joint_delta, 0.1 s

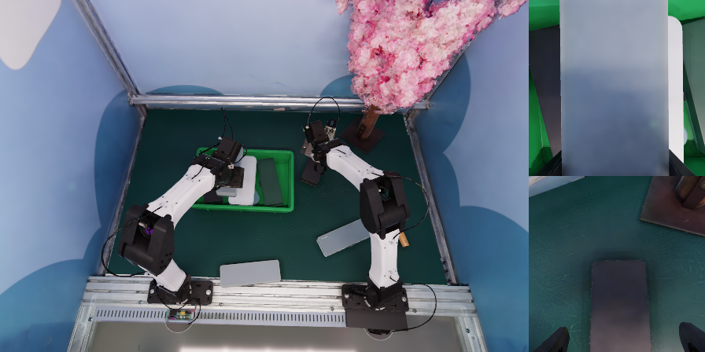R joints 25 123 94 -31 27 39, 505 -167 77, 57 -24 -78, -39 -92 -1, 91. L joints -24 96 72 -45 -8 -19, 357 171 117, 38 -2 -93, -6 -100 0, 68. Camera -88 38 989, 46 1 -89, 3 -100 0

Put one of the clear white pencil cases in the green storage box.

R506512484532514508501 L512475479521494499459
